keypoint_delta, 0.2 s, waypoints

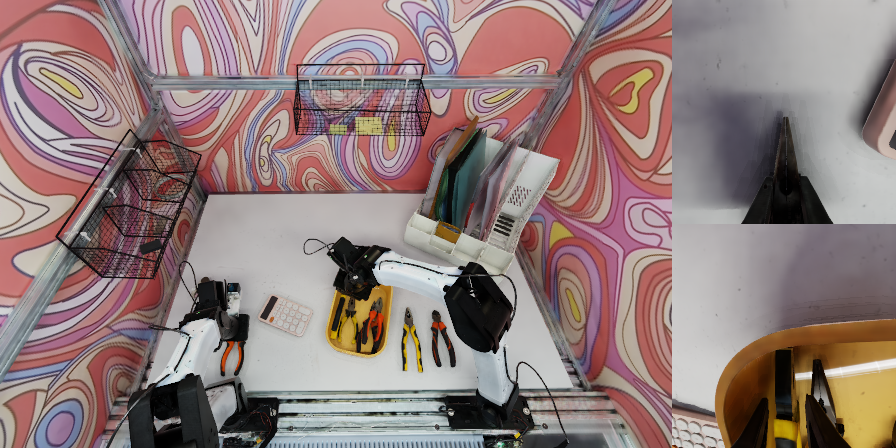R 27 840 429, -20 95 23, 91 27 -33, 27. L -282 867 325, 0 95 32, 100 0 0, 16. Camera 885, -1 78 63, 100 1 0

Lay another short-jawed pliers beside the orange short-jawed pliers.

R500519502508504495500500497 L501503499482500498515500498
